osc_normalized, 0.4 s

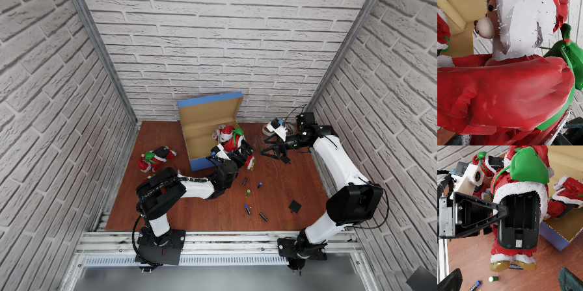R 348 -117 275, 13 82 -56, 91 -32 -26, 92. L 357 -8 216, 95 -32 -7, -6 -37 92, 68. Camera -135 83 886, 61 1 -79, 7 -100 4

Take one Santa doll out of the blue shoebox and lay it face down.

[0.000, 0.000, 0.000, 0.000, 0.000, 0.000, -0.99, -0.022, -0.046, -0.015, -0.086, -0.063, 0.020, -0.23]
